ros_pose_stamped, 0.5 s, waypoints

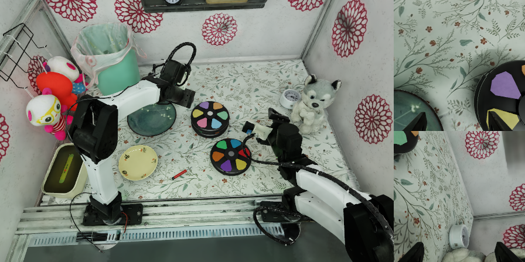R 298 -246 141, 96 10 -26, 28 -32 91, 71. L 428 59 124, 54 -26 -80, -43 -90 1, 64. Camera -198 -1 832, 55 1 -84, -1 -100 -2
right_pose: {position: {x: 0.2981, y: -0.2459, z: 0.1413}, orientation: {x: 0.627, y: 0.487, z: 0.517, w: 0.321}}
right_gripper: {position: 0.0708}
left_pose: {position: {x: 0.4276, y: 0.0586, z: 0.1236}, orientation: {x: 0.926, y: -0.208, z: 0.305, w: 0.073}}
left_gripper: {position: 0.0639}

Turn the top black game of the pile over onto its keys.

right_pose: {position: {x: 0.2742, y: -0.2045, z: 0.1368}, orientation: {x: 0.542, y: 0.586, z: 0.519, w: 0.304}}
right_gripper: {position: 0.0700}
left_pose: {position: {x: 0.4029, y: -0.0120, z: 0.1251}, orientation: {x: 0.933, y: -0.277, z: 0.220, w: 0.066}}
left_gripper: {position: 0.0638}
